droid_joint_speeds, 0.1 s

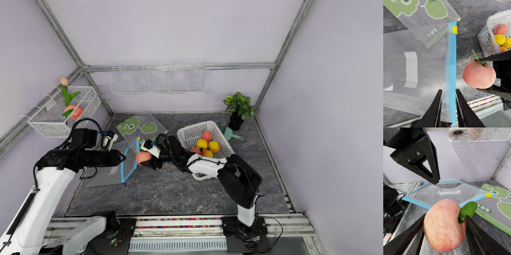R joints 51 109 68 24 -35 -7, 266 165 182, 7 97 -25, 99 -9 -5, 68. L joints 1 62 66 -67 15 -1, 245 262 215, 43 -26 -86, -8 -96 25, 21. Camera -52 -61 791, 64 -1 -77, -2 -100 0

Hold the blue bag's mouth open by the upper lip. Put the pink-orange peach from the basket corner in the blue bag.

[0.00, 0.01, -0.01, 0.04, -0.01, -0.02, 0.31, 0.00, 0.00, 0.00, 0.00, 0.00, 0.00, 0.82]
